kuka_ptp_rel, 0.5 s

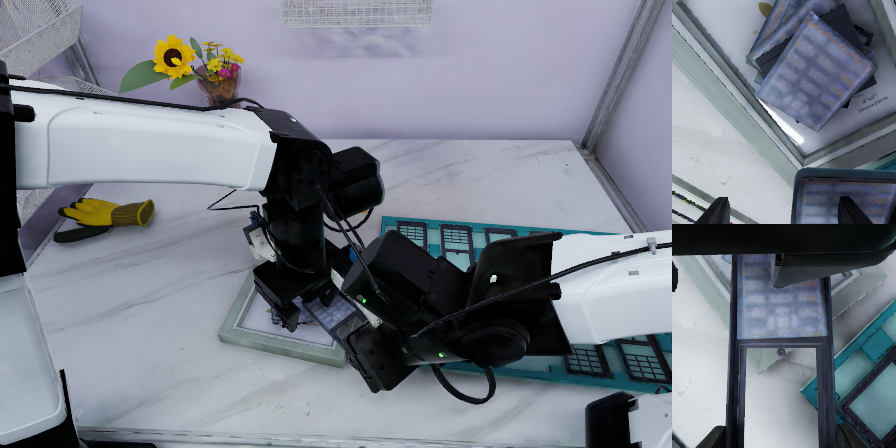R joints 70 68 37 -28 15 24, 138 -53 88, 40 37 -84, 67 -74 -1, 54. L joints -54 105 80 -67 2 -98, 185 33 90, -5 0 -100, 69 -72 -3, 56. Camera -148 -32 558, 73 5 -68, 5 -100 -2

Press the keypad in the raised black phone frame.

R: PTP_REL {A1 0.05, A2 -0.15, A3 0.02, A4 -0.03, A5 0.02, A6 0.05}
R: GRIP(40.1)
L: PTP_REL {A1 0.09, A2 0.02, A3 0.02, A4 -0.02, A5 0.10, A6 0.09}
L: GRIP(55.7)
